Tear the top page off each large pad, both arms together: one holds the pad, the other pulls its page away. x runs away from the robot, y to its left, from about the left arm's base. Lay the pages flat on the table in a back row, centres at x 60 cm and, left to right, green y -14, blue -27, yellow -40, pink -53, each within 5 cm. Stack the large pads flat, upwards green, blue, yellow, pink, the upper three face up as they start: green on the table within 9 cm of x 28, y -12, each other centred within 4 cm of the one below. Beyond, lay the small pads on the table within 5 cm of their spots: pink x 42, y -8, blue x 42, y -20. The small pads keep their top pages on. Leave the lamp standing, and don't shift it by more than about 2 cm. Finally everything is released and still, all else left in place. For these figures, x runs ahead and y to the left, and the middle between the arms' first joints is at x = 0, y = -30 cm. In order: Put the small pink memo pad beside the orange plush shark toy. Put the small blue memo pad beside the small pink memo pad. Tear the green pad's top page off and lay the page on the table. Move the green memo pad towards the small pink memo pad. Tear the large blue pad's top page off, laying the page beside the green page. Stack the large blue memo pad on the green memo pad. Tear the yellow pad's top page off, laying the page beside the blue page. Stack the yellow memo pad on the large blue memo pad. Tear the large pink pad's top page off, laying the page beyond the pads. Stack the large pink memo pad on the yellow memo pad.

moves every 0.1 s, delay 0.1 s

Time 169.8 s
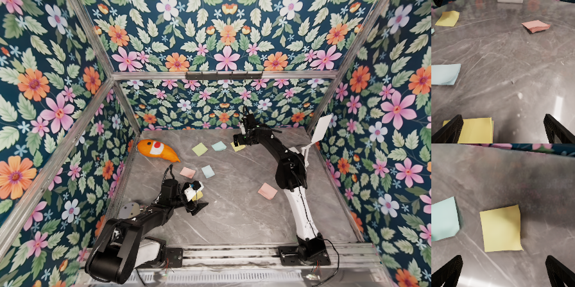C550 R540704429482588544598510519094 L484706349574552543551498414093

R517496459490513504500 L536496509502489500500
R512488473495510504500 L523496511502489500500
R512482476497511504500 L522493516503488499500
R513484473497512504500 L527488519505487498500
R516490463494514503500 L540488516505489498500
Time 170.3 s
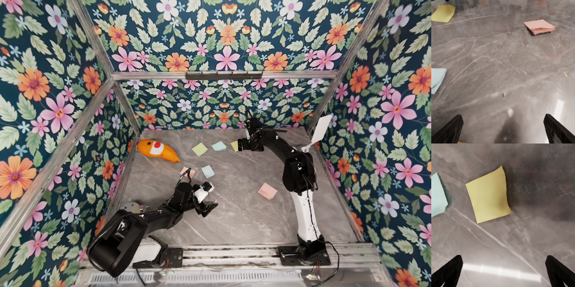C550 R546705414486593534599514504094 L497710347569556545556498417093

R512490474496511503500 L529485517505490497500
R512489475497511503500 L528483520506488496500
R515491470495512503500 L531484519506488496500
R518494461493514502500 L542486514505489496500
R513491472495511502500 L531485514505491496500
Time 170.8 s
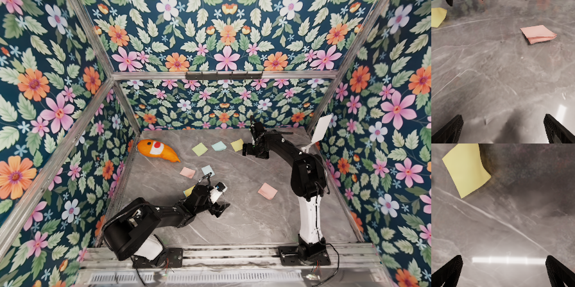C550 R552705401488596527598516488094 L512710346567556548559499419093

R513492471495512502500 L529484516505489496500
R515495467494512501500 L531486516504489496500
R519498457491514501500 L541488513504490496500
R514495468494511501500 L531489511503492496500
R514494468494512500500 L529490512503490497500
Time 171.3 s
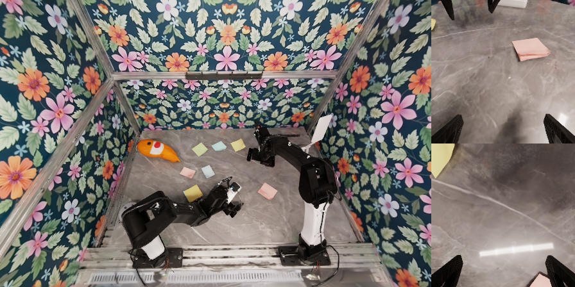C550 R556704391490597521596516475094 L525709347565555552562500422093

R515496465493513500500 L532490511503490497500
R519499456491514499500 L540492511503490498500
R515498466493511499500 L529494508502492498500
R516498466493512499500 L526496509502491499500
R516500464493513499500 L529498509502490499500
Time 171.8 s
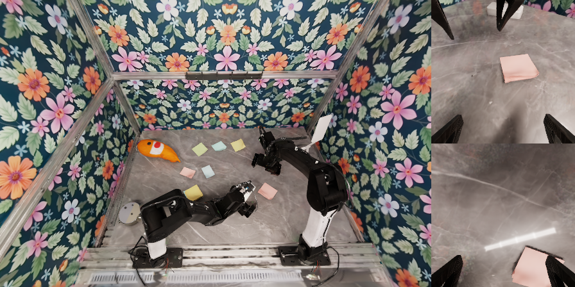C550 R561704380492598515591514461094 L539707347564552556566500425093

R519503458491514499500 L535498509502490499500
R515500466493511499500 L528497506502492499500
R513501472493511498500 L520499506501492500500
R511503475493511498500 L516501508501492500500
R511506474493511498500 L517503509502492500500
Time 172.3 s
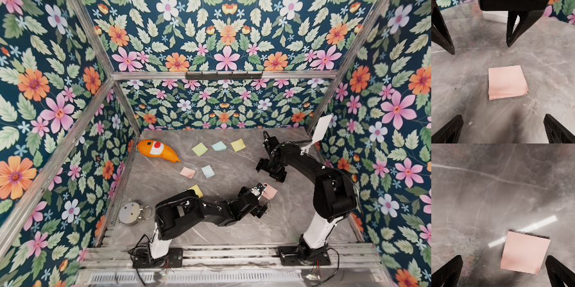C550 R566705369493599509584510447094 L552708347561552560570500428093

R511505475493510497500 L514503507502492500500
R509502478494508498500 L512502505502493500500
R508500483496506498500 L508499506502494499500
R507502484496506498500 L506500507502494499500
R507504485495506497500 L505502507502494499500
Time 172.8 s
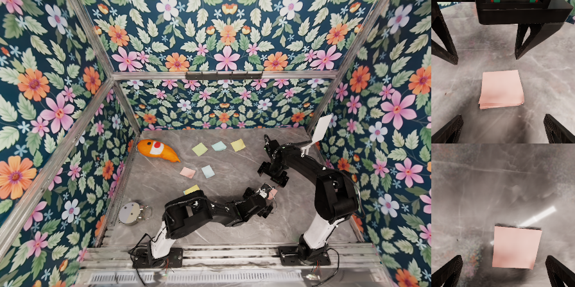C550 R568707365495600504579507439094 L556710347559552562572500431093

R506506485495506497500 L506504507502494499500
R506506485495506497500 L506503506502495499500
R506507486495504497500 L504500506502495499500
R506506488496503497500 L503498506502496498500
R506505489496502497500 L503496507502496498500
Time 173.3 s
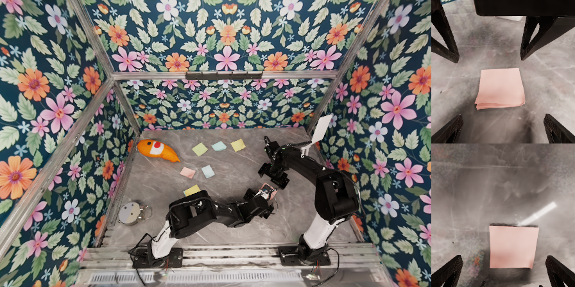C550 R568708363495600503576506435094 L557713347557553563574501432093

R506505490496501497500 L503496506502496498500
R505505490496501497500 L503496506502496498500
R505505490496501497500 L503495506502496498500
R505505490496501497500 L503495506502496498500
R505504491497501498500 L502496505502497498500
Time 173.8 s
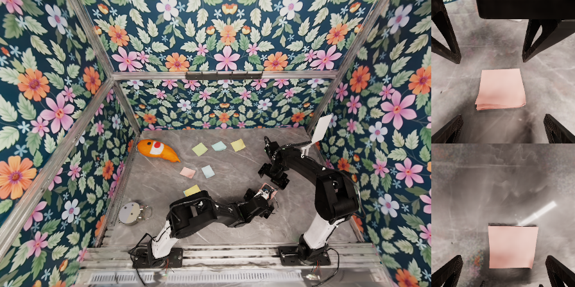C550 R568708363495600502575505434094 L558713348557552564574501433093

R504503493497500498500 L501497503
R503501496 L500498502
R502500498 L501498501
hold
hold
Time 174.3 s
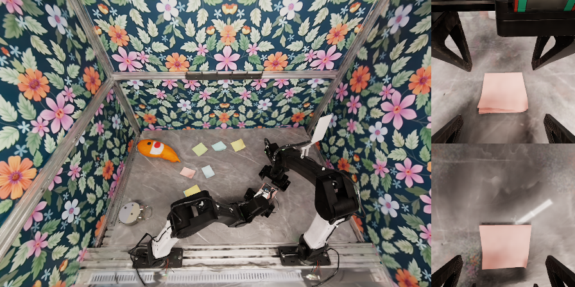C550 R569709360497600499575501434094 L558712349556551566576501435093

hold
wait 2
R500504501 L502503502
R500508501 L504506505
R501515501 L506511508
R500519503 L507514509
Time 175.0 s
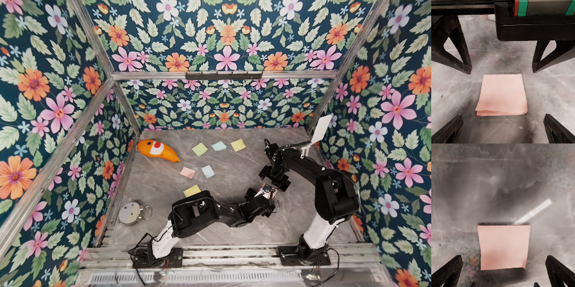C550 R570710360498600498575501434094 L560713350556550566576501435093

R500520505 L506513509
R499517507502499501495 L504511508500500500495
R499513507503499501495 L503508507500500500495
R498511506503499501494 L503507505500501499494
R498510506 L502506505
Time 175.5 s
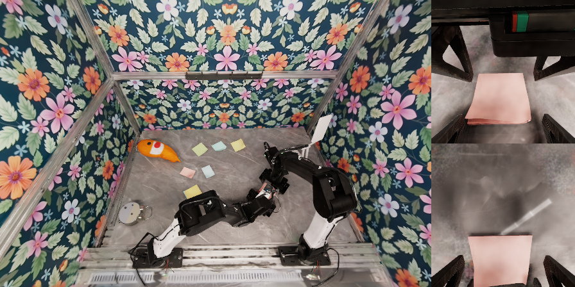C550 R570716359498600498575500433088 L562718351555550566577501436088

R498509505 L500507505
R498508505 L500507504
R498508504 L500505504
R498508504 L500504503
R499507503 L500502503
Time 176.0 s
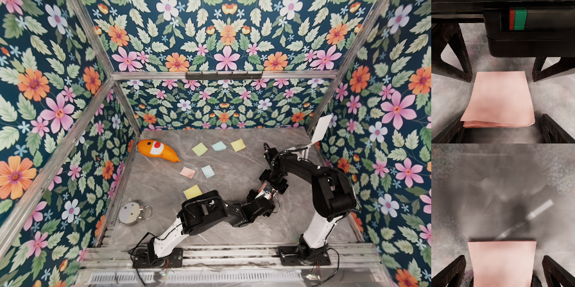C550 R570717360497600499575501433086 L562720352555550567577500436086

R499506503 L500502502
R499505503 L499502502
R499504503 L499502502
R499504503 L499502502
R499504503 L499502502
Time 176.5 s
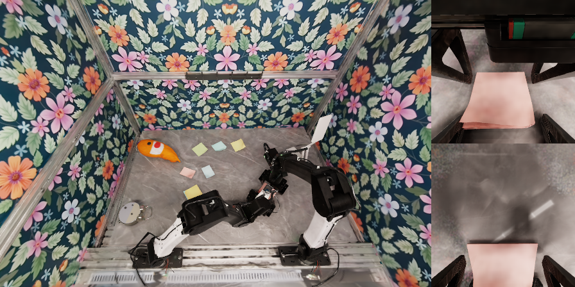C550 R570718360497600499575502433086 L562720352556549566577500436086

R499504503 L499502501
R499502502 L499502500
L500502499
L499502499
L499502499
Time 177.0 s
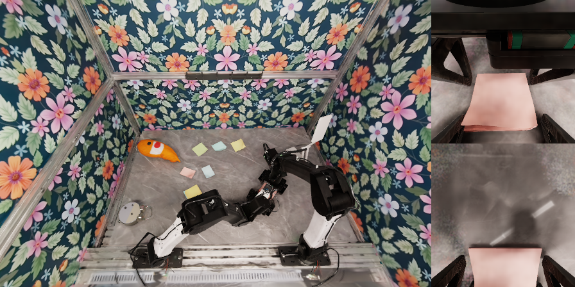C550 R570719361497600500575502434086 L562720353557550566576500435086

L499502499
L499502500
L499502499
L499502500
R500500500500500500495 L499502500500499501495
R500500500500500500495 L499502499500499501495
R500500500500500500495 L499501500500499501495
R500500500500500500495 L499501500500500501495
R500500500500500500495 L499502499500500501495
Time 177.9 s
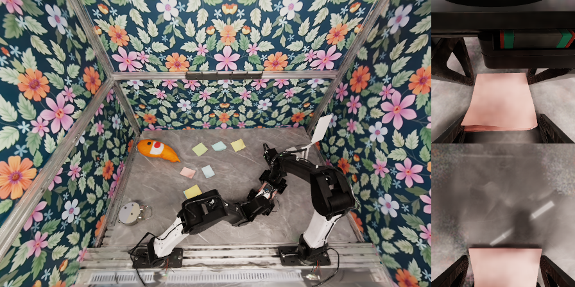C550 R570719361497600500575502434078 L562720353556550566576500435079

R500500500500500500495 L499501499500500501495
R499500500500500500495 L500501499500500501495
R498500499500500500495 L500501499499500501495
R499500500500500500495 L500501499499500501495
R500500500500501500495 L500501499500500501495
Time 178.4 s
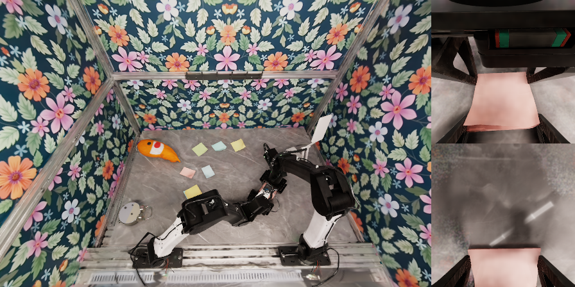C550 R570719361498600500575501434074 L562720353556550566576500435075

R499500500500501501508 L499501499500500500495
R499498500 L499501500500500500508
R499496499
R498493499
R498490499
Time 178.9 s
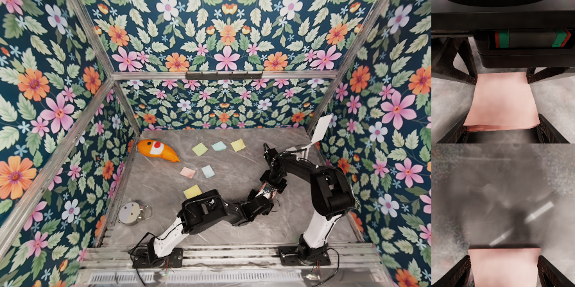C550 R570719361498600500575501434074 L562720353556550566576500435074

R498489499
R498487499
R498485498
R498485498
R498486499
R498486499
R498486499
R498486499
R498486499
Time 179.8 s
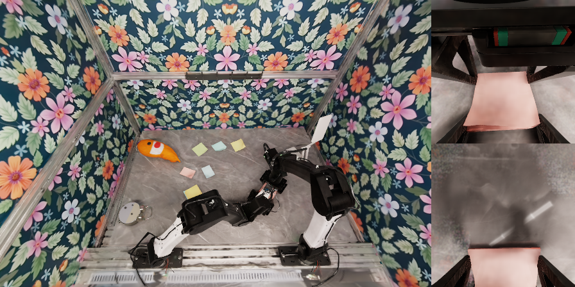C550 R570718361499600499575501434074 L562720353556550566576500435074

R498487499 L499502500
R498490500 L499502500
R498496500
R499500501
R499502502
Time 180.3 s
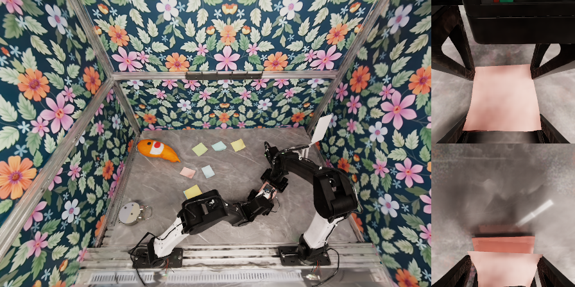C550 R570715360497600499574502433074 L562720353556550566576500435074

R499502502
R499502502
R499502502
R499502502
R499502502
R499502502
R499502502
R499502502
R499502502 L499501500500500500514
R499502502 L499501500500500500506
hold
R502502499
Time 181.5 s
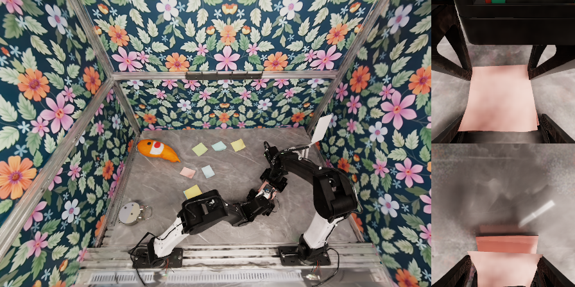C550 R569715361497600501575503434074 L562720353556549566576500435081

R502502499
R502502499
R502502499
R505498503 L500501500
R508494506 L501501500
R514486514 L502501501
R518480519 L502500502
R516482517 L502500502
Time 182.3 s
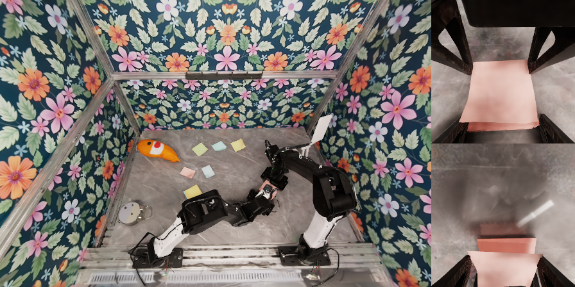C550 R571713363497600500575502433074 L562720353556549566576500435081

R512485512 L503500502
R511489504497498499500 L504500503
R508494499496497498500 L505500503
R506497497496498498500 L505500504
R505499494497499499500 L504500503499500501495
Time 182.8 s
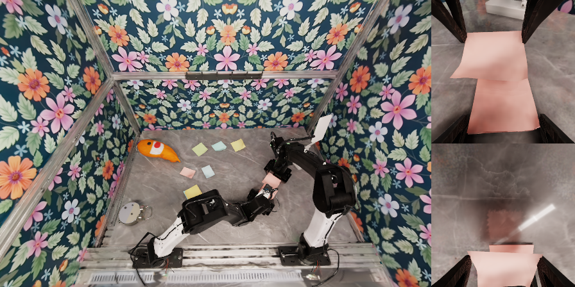C550 R575708369496600502575504434074 L563720353556549566576500435081

R505499494497499499500 L503500503499500501495
R504499496 L502500502499500501494
R504499496 L502500502499500501494
R503499497 L501500502499499501494
R502499498 L500500502499499501494
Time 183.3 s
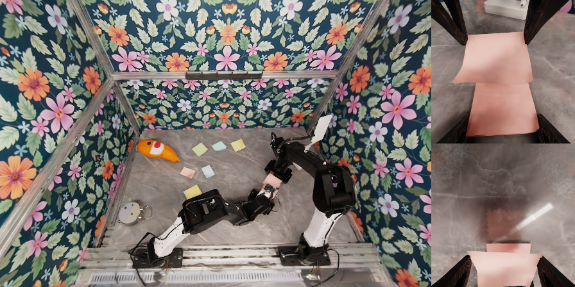C550 R575708368497600500575503434074 L563720353556550566576500435075

L500500501500499500495
L499500501500500500507
L499497501
L499494501
L499490501
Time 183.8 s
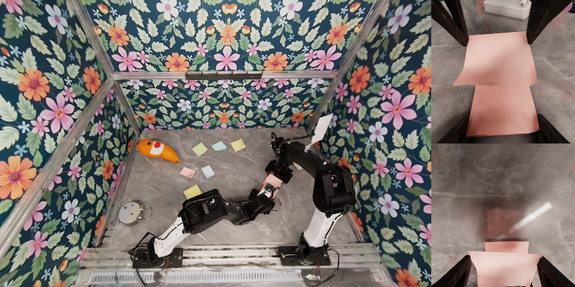C550 R576708368497600499576502434074 L564720354556550566576501435075

L499487500
L499484500
L499481500
L499479500
L499476500
L500476501
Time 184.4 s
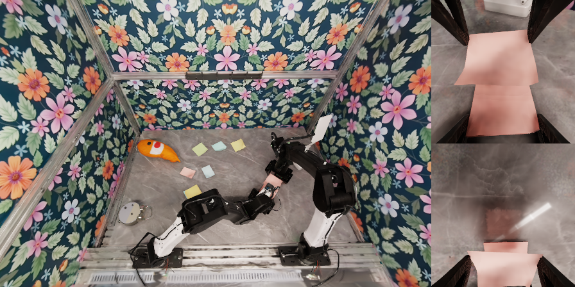C550 R576708368497600500576502434074 L563720354555552565576502435075

L501476501501500497500
L503476501502500496500
L503476501502500496500
L503476501502500496500
L503476501502500496500
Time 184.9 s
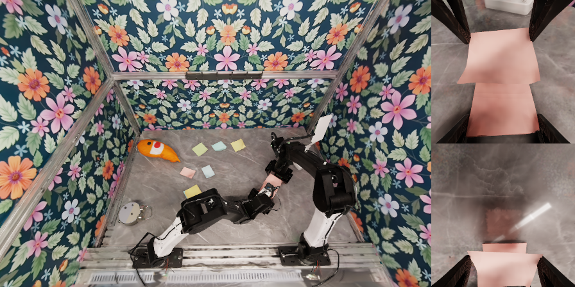C550 R576708368497600500576502434074 L562720353554554565576502435075

L504477501502500495500
L505477502502500494500
L506481502502500494500
L505487501502500495500
L504493501501500497500
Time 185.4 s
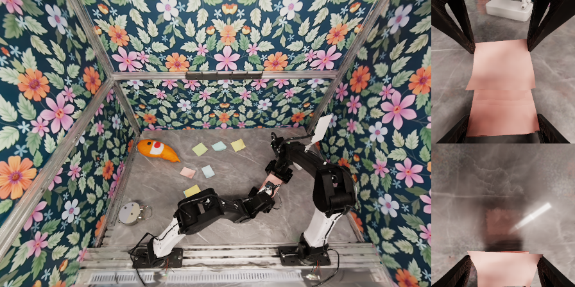C550 R576708368497600500576502434074 L562715354555552565576502435075

L503496501
L502497500
L502498500
L502498500
hold
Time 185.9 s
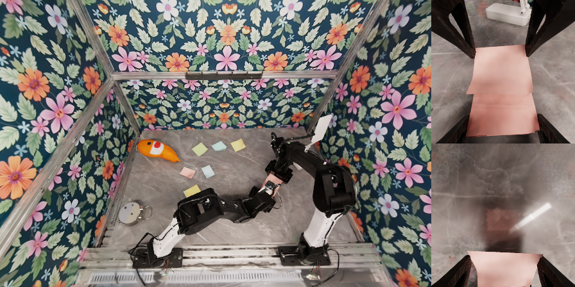C550 R576708368497600500576502434074 L563714354556551566576501435075

hold
hold
R500495504501497500500 L496495500
R499490508503494500500 L492489500500501500500
R498486519505489500500 L479484499500503500500
R498485526506485500500 L465483499500504501500
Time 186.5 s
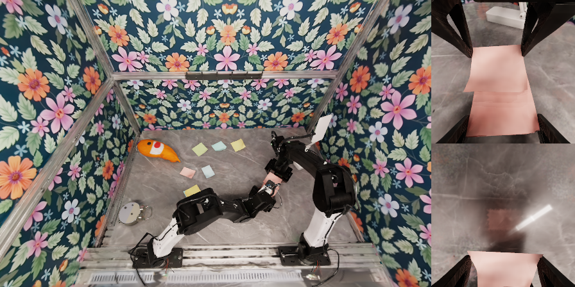C550 R575705371497600503578505437074 L562711354557550565576499435075

R498488526505485499500 L463488499500504502500
R498495528504484499500 L462494499500505502500
R498500529504483498500 L462499496500506502500
R497502533505482498500 L457505494499507503500
R497503535506482498500 L457504495500507503500
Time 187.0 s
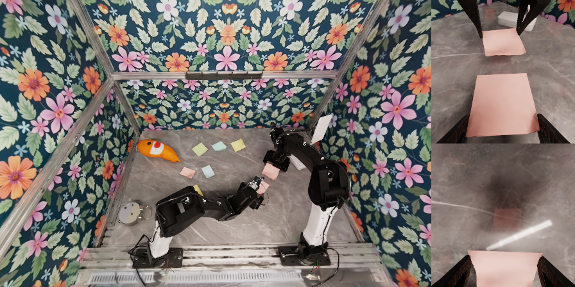C550 R574703384496599510588508453074 L544706354558551563574499433075

R496502537507481498500 L458502496500507501500
R496502539508481498500 L459502495501508501500
R496502541509481498500 L459503495501508501500
R496502541509482498500 L459503494500508501500
R496502542509482497500 L460503493500509501500
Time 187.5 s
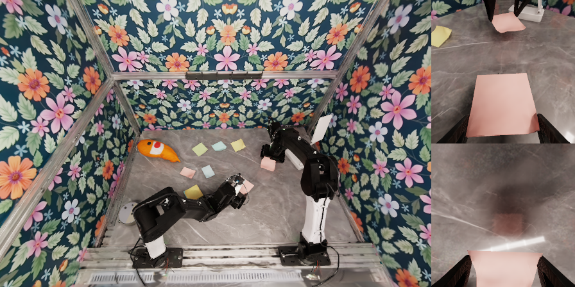C550 R573704399495598517596509473074 L526706355560551561571500430075

R495502542510482497500 L460503492500509501500
R495502542510481497500 L460504491500510501500
R495502541509481497500 L460506491500510502500
R495502542509482496500 L460506490500510502500
R495502540509482496500 L461507489500511502500
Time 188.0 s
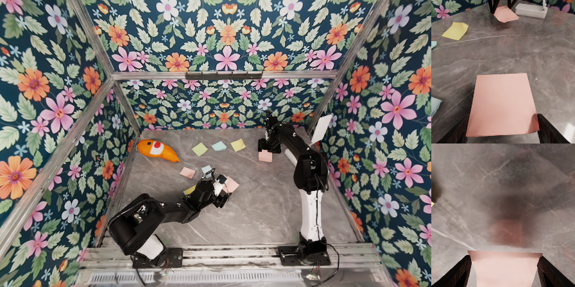C550 R571706415495596527600507494074 L507704356563550559569499427075

R495504537509483496500 L461509487499511502500
R496503528507485496500 L461512486498512503500
R497502522506488497500 L461514484497512503500
R497500518505490498500 L462514482496513503500
R498499513504493499500 L462516480495513503500
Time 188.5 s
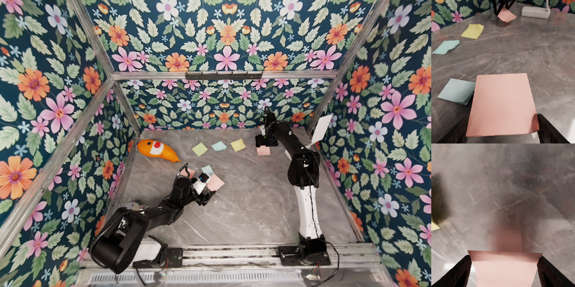C550 R570707426494594533599502511074 L488702359566547559566502425075

R498500508503496499500 L463517479494514503500
R498501504501497500500 L467519477494514502500
R498502503 L481518476493513501500
R498502503 L487517477494513500500
R498502502 L489515480495512499500
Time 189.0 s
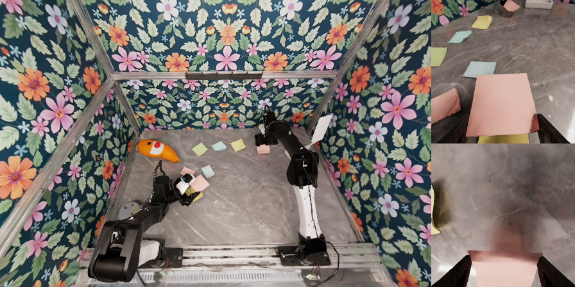C550 R570707427494594534599501514074 L473704357568549554561503421075

R498502502 L486514484496510499500
R498502502 L490513486496510498500
R499501502 L495511487496510498500
R499499502 L497509488496509497500
R499498502 L499508488496508497500
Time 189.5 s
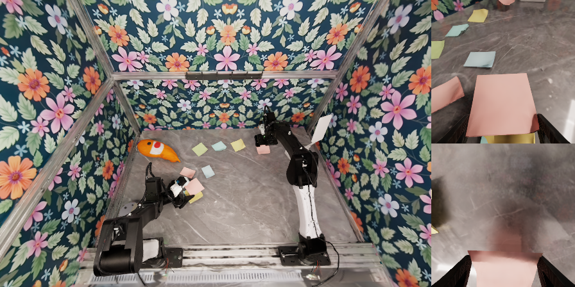C550 R570708428494594534599501515074 L466706356570550551558504418075

R499499501 L500509489496507497500
L500510489496506497500
L500511490495506497500
L500510490495505497500
L502508491496505496500
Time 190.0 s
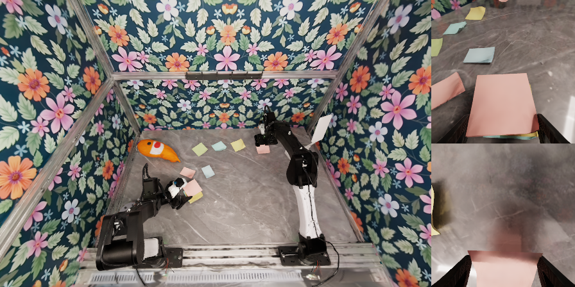C550 R570708428494594535599501515074 L464708356571550549555504417075

L504506491496505496500
L505505491495504496500
L505504491495504496500
L505503491495503496500
L505504491495503496500
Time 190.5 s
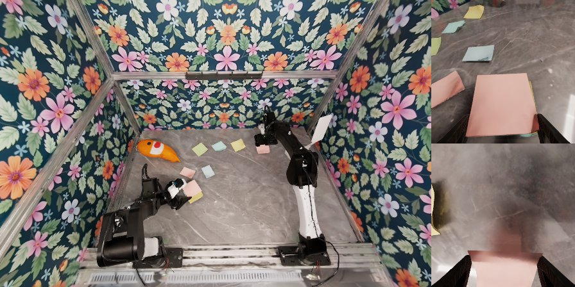C550 R570708428494594535599501515074 L464709355572550548554504416075

L504504493496503496500
L503503495497502497500
L502501497
hold
hold
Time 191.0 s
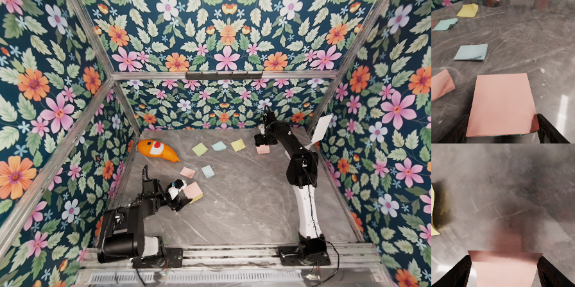C550 R570708428494594535599501515074 L465710353575549544552498415075

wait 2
R500504504 L500502501
R499509508 L500505501
R498516515502500500500 L500509500
R498521517503500500500 L500513500
R498521517504500500500 L500514499
